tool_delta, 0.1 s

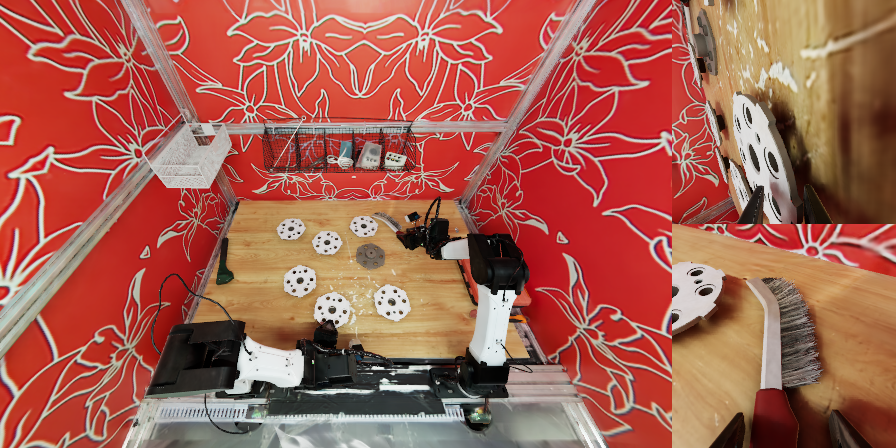R 294 774 594, -46 53 71, 85 2 53, 57. L -26 758 204, 16 59 79, -13 81 -57, 23. Camera 791, -1 76 64, 100 1 0

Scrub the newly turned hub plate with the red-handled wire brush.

R504497504499502499499 L497508502500500500501
